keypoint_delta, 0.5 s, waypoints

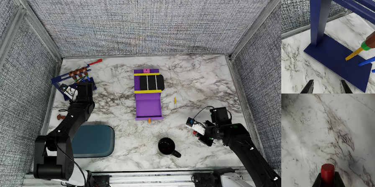R 283 846 186, -28 94 17, 48 -1 88, 15. L -348 810 386, -59 60 55, 56 -19 81, 37. Camera 914, 0 90 44, 100 0 0

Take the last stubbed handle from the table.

R500500500507500513492501486 L420484473553590420589579390
